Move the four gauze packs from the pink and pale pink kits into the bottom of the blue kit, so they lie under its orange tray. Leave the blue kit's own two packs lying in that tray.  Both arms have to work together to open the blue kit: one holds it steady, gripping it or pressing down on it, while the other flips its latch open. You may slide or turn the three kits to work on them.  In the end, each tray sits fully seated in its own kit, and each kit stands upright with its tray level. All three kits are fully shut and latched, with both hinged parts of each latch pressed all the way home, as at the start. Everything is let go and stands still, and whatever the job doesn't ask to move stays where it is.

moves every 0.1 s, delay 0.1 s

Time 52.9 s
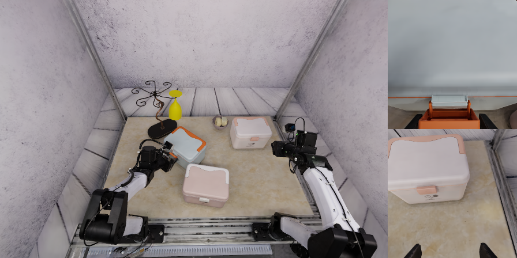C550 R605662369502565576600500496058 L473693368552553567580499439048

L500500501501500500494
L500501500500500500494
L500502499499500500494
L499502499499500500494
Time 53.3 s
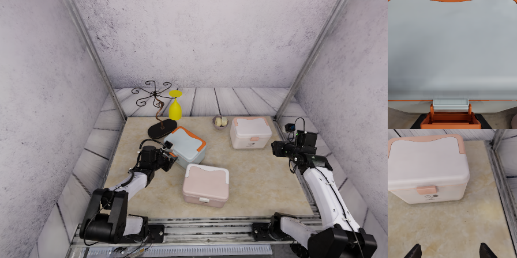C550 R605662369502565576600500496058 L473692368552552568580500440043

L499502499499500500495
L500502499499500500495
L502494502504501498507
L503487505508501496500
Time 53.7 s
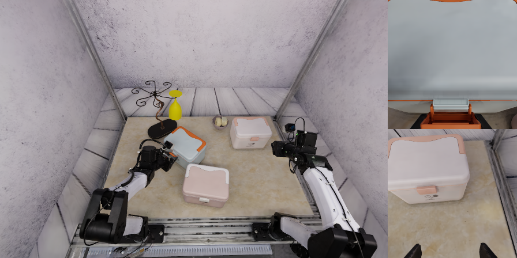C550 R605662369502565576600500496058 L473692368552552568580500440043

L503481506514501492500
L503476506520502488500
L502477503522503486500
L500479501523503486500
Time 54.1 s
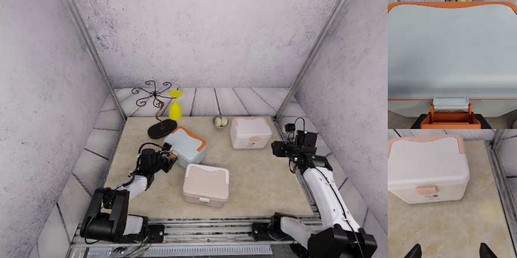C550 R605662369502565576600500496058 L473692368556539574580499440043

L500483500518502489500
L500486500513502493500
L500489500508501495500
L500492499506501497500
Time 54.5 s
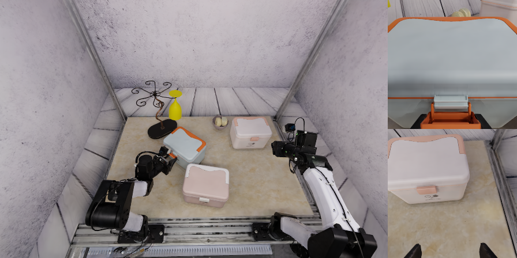C550 R605662369502565576600500496058 L473692368558529576580499440043

L499494499504501497500
L499497498503501498500
L499499498502501498500
L499499498
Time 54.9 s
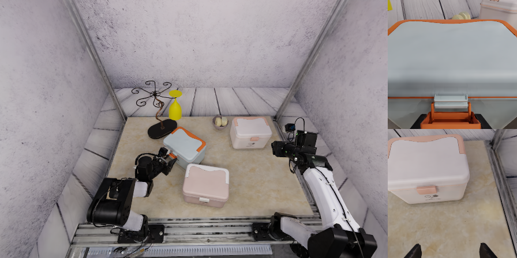C550 R605662369502565576600500496058 L473692367558526577580499440043

L499498498
L499499498
L499499498
hold
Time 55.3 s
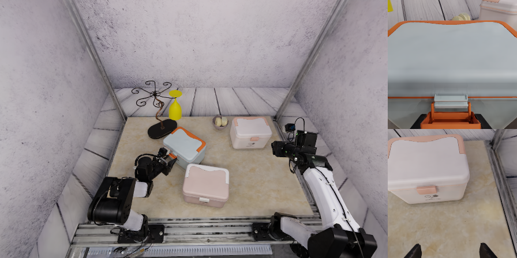C550 R605662369502565576600500496058 L473692367558526577580499440043

hold
L500499500500501500516
L501499500500501500516
L501499500500501500510
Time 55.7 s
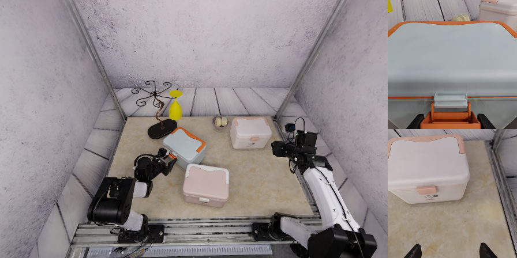C550 R605662369502565576600500496058 L473692367559525577579499439058

hold
hold
hold
L499504496496500501500
L497509490492501501500
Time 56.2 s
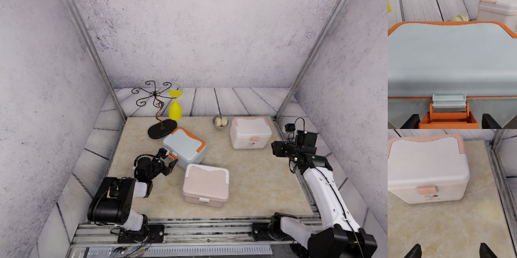C550 R605662369502565576600500496058 L473693366559526576579498439058

L493505485489500503500
L489500481488499504500
L490499484485499510500
L493502489481500514500
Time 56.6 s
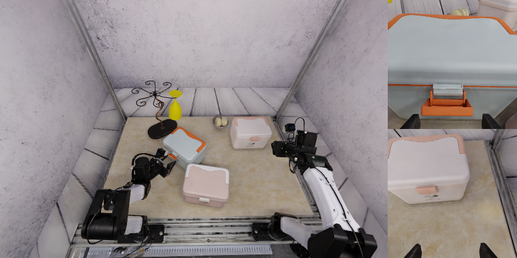C550 R605662369502565576600500496058 L470690362558533575580495440058

L496504495478500518500
L496507495476500520500
L497509492475500520500
L496508491475499521500
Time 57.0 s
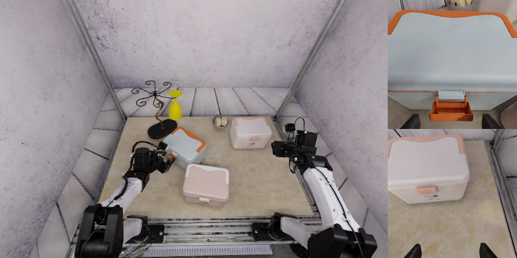C550 R605662369502565576600500496058 L470685364552552567580497440058

L496509490474499521500
L495510490474499522500
L493509489474500522500
L493506488475500522500
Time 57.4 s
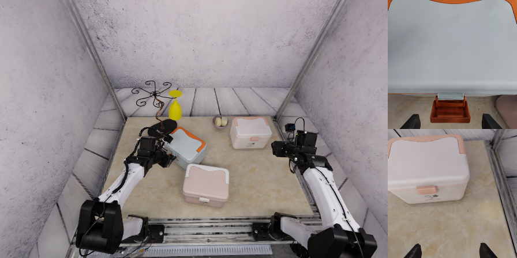C550 R605662369502565576600500496058 L471683365542573554580497441058

L494503490476500521500
L496501492476501521500
L498499497481501517500
L501497501486502514500
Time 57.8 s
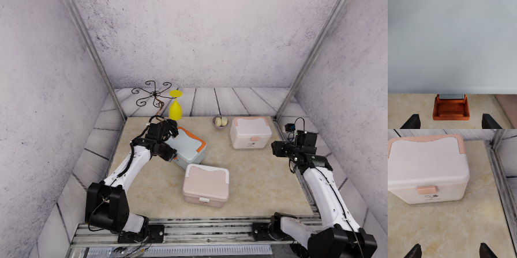C550 R605662369502565576600500496058 L473680368530587538580498441058

L498500496491501510500
L497502494494501507500
L495504492495501505500
L497503494497501504500
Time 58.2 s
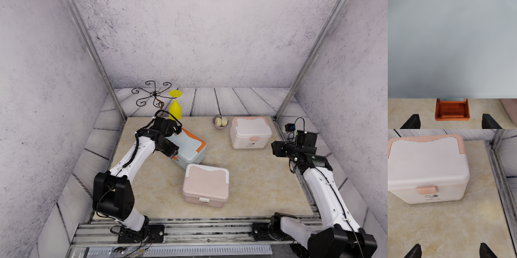C550 R605662369502565576600500496058 L473680368526591532580498440058

L497502497498501504500
L498501498498501504500
L499500499499501503500
hold
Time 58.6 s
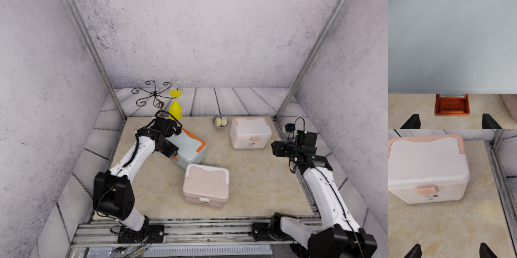C550 R605662369502565576600500496058 L473680368524592531580499440058

hold
hold
hold
hold
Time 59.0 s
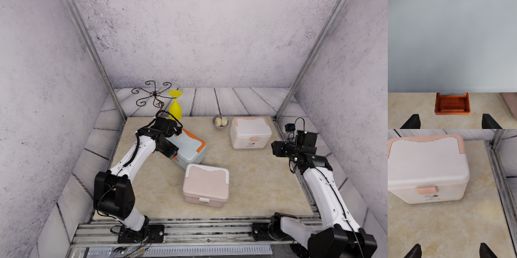C550 R605662369502565576600500496058 L472680367523593530580500440057

hold
L501505503501500499496
L503510505502500499500
L503515505502500499495
L503519502
L502519501
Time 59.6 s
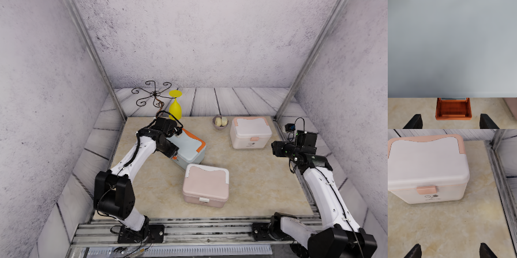C550 R605662369502565576600500496058 L473682368523592531580501439053

L502517501
L501515501
L501513501
L502513501498499500495
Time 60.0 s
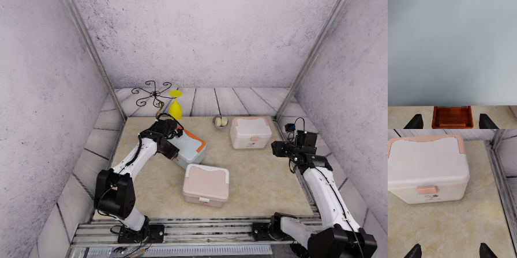C550 R605662369502565576600500496058 L473685368524592532579501439053

L503513502498499500495
L503512501498499500494
L502508501499499500494
L500505501500499500495
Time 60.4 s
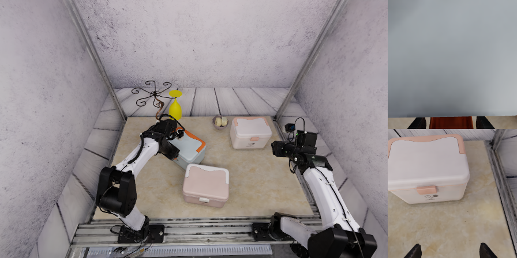C550 R605662369502565576600500496058 L474688369523593530579500438044

L500504501
L500504501
L500504500
L500504500
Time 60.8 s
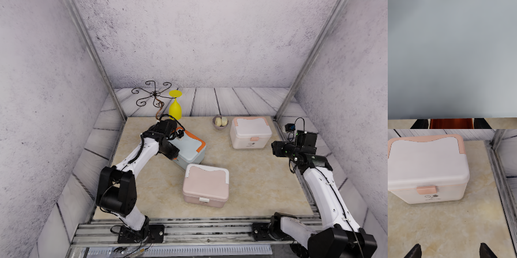C550 R605662369502565576600500496058 L474688369523592530579501438043

L499504499
L500503499
L500502499
hold
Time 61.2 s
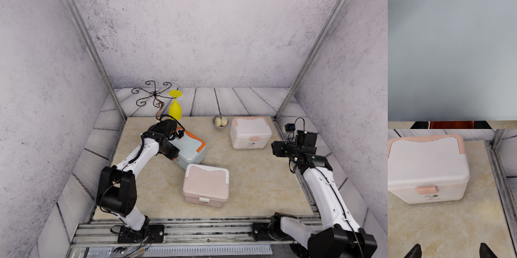C550 R605662369502565576600500496058 L474688369523593530579500439043

hold
L500501500499500500495
L500500500500500500495
L500500500500500499495
